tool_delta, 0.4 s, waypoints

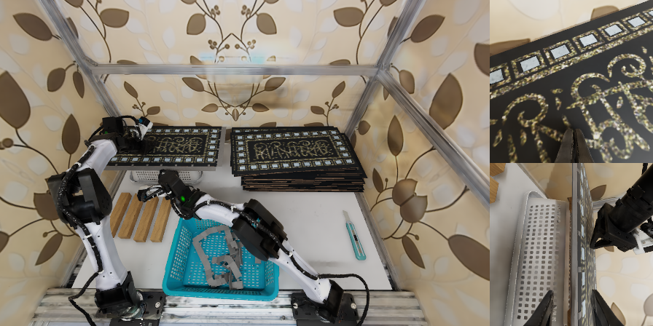R -323 644 466, -62 27 74, 0 -94 34, 35. L -416 643 640, 35 67 66, 88 0 -47, 0. Camera 798, 0 77 64, 100 1 0

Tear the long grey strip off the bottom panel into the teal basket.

R495492503501498499499 L487504507499495499500
